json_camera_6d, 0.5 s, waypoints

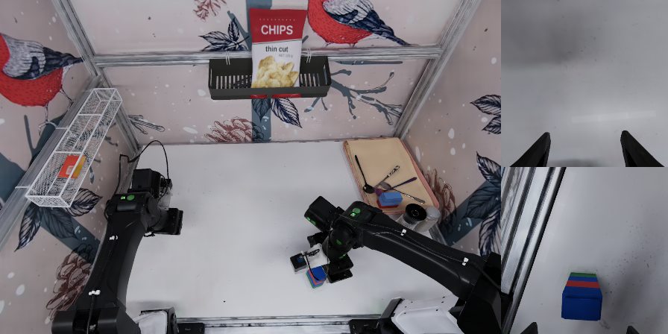R 199 273 763, -13 67 73, -33 -72 61, 80. L -240 169 798, 3 36 93, 100 4 -5, 64. Camera 885, -2 -64 -77
{"right": {"position": [0.199, 0.273, 0.763], "rotation": [-0.935, 0.158, -0.317, -0.329, -0.721, 0.610], "gripper": 0.080}, "left": {"position": [-0.240, 0.169, 0.798], "rotation": [0.059, -0.931, 0.360, 0.998, 0.043, -0.054], "gripper": 0.064}}

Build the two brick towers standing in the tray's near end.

{"right": {"position": [0.195, 0.286, 0.785], "rotation": [-0.940, 0.131, -0.316, -0.306, -0.737, 0.603], "gripper": 0.081}, "left": {"position": [-0.241, 0.166, 0.798], "rotation": [0.065, -0.935, 0.349, 0.997, 0.048, -0.059], "gripper": 0.065}}
